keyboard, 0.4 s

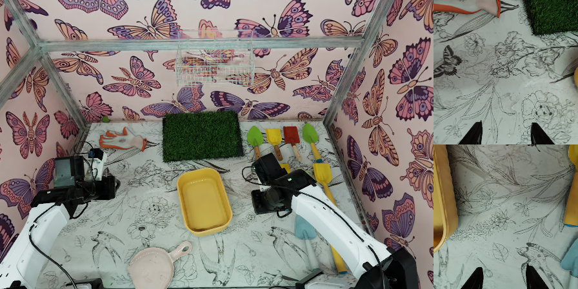R 145 742 357, -8 95 29, 99 3 16, 39. L -342 724 421, 16 76 63, 99 -13 -9, 46. Camera 888, 0 78 63, 100 0 0

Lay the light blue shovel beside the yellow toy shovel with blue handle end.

R> a37 r10 w23 i5 q1 l1 L> x1
